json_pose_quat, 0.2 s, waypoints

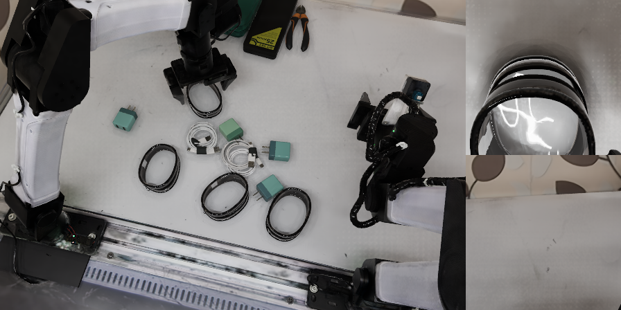R 362 -296 107, 96 -5 -26, -6 -100 -3, 93. L 354 90 43, -1 0 -100, 58 -81 0, 93. Camera -85 -81 698, 42 10 -90, 22 -98 0
{"right": {"position": [0.362, -0.296, 0.107], "rotation": [0.007, 0.794, -0.034, 0.607], "gripper": 0.093}, "left": {"position": [0.354, 0.090, 0.043], "rotation": [0.000, -0.952, -0.305, 0.007], "gripper": 0.093}}

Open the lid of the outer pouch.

{"left": {"position": [0.356, 0.095, 0.037], "rotation": [0.000, -0.950, -0.311, 0.007]}}
